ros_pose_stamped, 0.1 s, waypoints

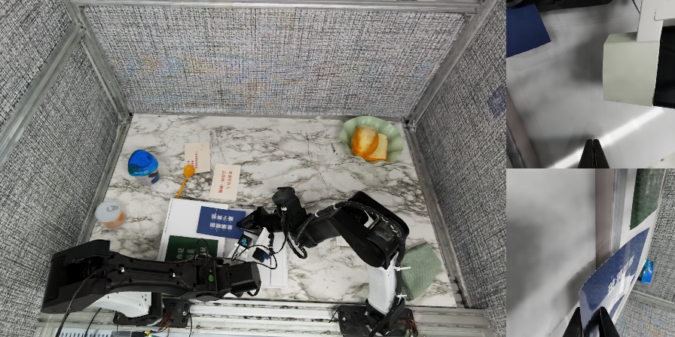R 252 74 42, 7 90 -43, 4 43 90, 13. L 115 78 39, 45 -22 -87, -44 -90 0, 0. Camera -132 24 933, 56 2 -83, 4 -100 0
right_pose: {position: {x: 0.2525, y: 0.0741, z: 0.0418}, orientation: {x: 0.036, y: 0.846, z: 0.531, w: 0.019}}
right_gripper: {position: 0.0134}
left_pose: {position: {x: 0.1146, y: 0.0778, z: 0.0390}, orientation: {x: 0.941, y: -0.218, z: 0.250, w: 0.057}}
left_gripper: {position: 0.0000}

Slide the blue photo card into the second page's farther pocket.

right_pose: {position: {x: 0.2511, y: 0.0665, z: 0.0495}, orientation: {x: 0.029, y: 0.841, z: 0.540, w: 0.015}}
right_gripper: {position: 0.0203}
left_pose: {position: {x: 0.1096, y: 0.0804, z: 0.0334}, orientation: {x: 0.946, y: -0.225, z: 0.229, w: 0.046}}
left_gripper: {position: 0.0559}
